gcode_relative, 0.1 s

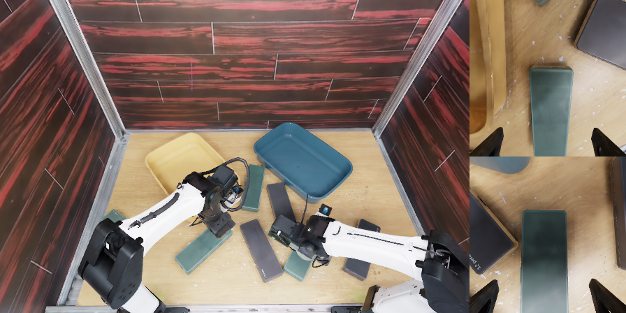R 203 -161 83, 44 -29 -85, -55 -84 0, 90. L 253 131 110, 14 -5 -99, -73 -68 -7, 85. Camera -123 70 896, 63 0 -78, -1 -100 0

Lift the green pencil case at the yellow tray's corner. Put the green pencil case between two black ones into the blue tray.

T1 G91 G1 X0.3 Y0.8 Z-6.8 A0.1 B-0.2 C0.0 S89.4
T2 G91 G1 X0.4 Y-0.8 Z-8.6 A0.0 B0.0 C0.0 S85.0
